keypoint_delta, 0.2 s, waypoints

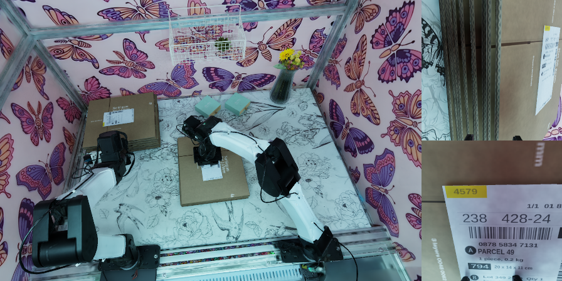R -37 822 402, -7 100 -3, 99 8 12, 32. L -376 762 456, -31 62 72, -11 -77 62, 30. Camera 876, -2 85 53, 100 3 0

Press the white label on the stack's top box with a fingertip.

R500485500504500500496500500 L502506491516483518516513498
